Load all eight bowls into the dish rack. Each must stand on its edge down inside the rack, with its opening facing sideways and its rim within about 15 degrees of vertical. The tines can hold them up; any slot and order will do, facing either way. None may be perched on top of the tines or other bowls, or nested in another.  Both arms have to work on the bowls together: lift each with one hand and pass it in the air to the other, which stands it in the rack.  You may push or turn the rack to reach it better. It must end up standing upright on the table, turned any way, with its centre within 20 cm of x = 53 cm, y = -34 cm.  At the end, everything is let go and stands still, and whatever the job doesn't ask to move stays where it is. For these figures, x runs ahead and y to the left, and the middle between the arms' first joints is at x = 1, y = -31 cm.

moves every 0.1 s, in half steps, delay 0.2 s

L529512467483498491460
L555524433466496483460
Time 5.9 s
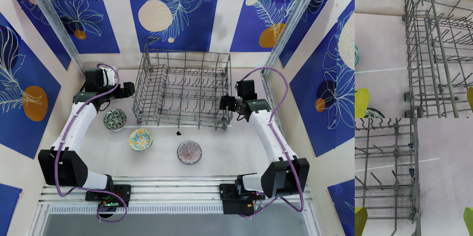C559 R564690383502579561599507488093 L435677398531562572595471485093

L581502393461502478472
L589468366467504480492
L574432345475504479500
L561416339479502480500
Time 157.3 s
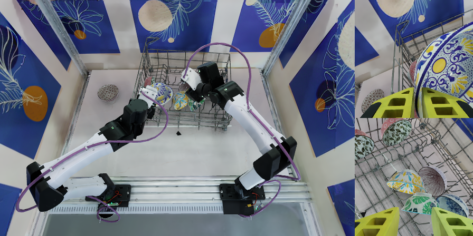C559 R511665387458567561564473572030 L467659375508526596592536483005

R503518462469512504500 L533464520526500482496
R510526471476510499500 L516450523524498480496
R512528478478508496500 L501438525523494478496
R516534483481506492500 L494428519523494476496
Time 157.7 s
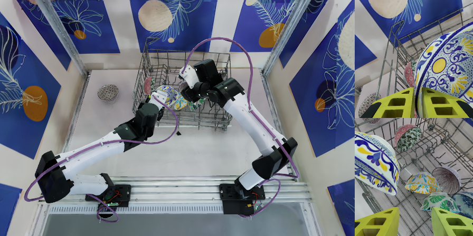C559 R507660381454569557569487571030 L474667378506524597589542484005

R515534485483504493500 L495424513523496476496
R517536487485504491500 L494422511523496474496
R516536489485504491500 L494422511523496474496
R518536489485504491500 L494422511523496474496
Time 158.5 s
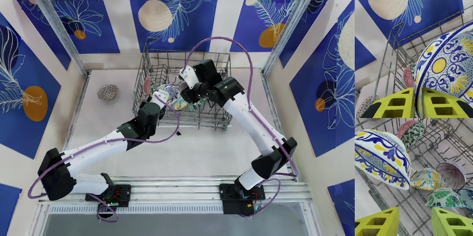C559 R507661380456571554570490571030 L474666380506521597590541485005

R508514501 L498450500513498484496
R506512501 L496462497510500490496
R504510501 L496476497505500493496
R504506501 L498492498
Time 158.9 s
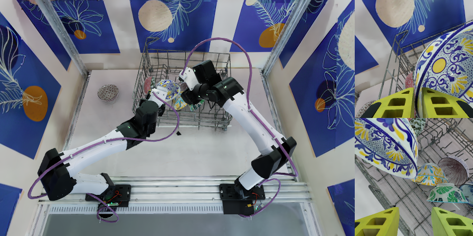C559 R508663379457574552570491571030 L474660381506515599593536489005

hold
R502496502 L502508500
R502496502 L502508500
R502496502 L502508500
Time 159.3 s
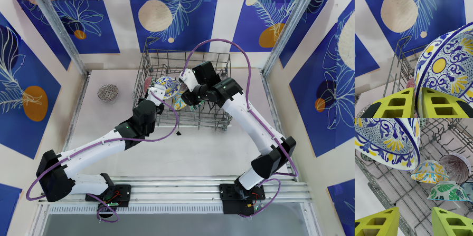C559 R508665378458575551570491571030 L474657380506512599594533490005

R502496502 L502508500
R502496502 L502508500
R502494502 L502508500
R502494502 L502508500
R500494502 L502508500
R487496516500500500510 L500508500
R474498532500498500510 L502506500
R461496544500498500506 L502504500
R457494547
R460488539
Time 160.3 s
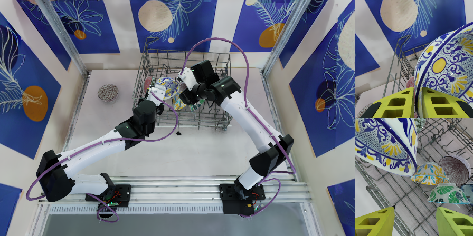C559 R506665381458575551570491571040 L474658380506513599593534489005

R464482530502498502500
R474484519
R480490510502498500500
R485496501
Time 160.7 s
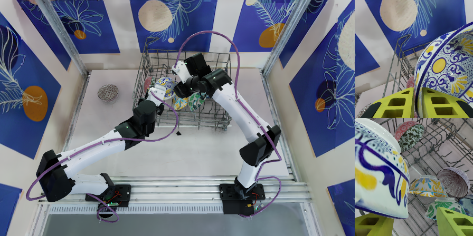C559 R501664389457574552570491571040 L474658380506514599593534489005

R488498498
R488498498
R488498498
R488498498
R488498498
R491498496
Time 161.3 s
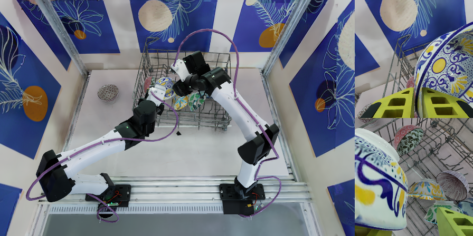C559 R500663390457573553570491571040 L474658380506513599593534489005

R493500495
R496500497
hold
hold
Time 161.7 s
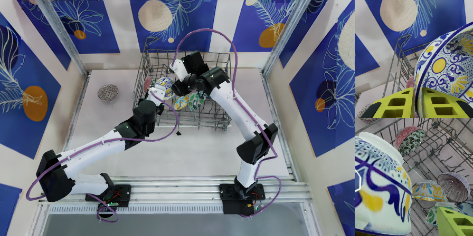C559 R499663389457573552570491571040 L474658380506513599593534489005

hold
hold
R500500500500500502460
R500500500500500502460
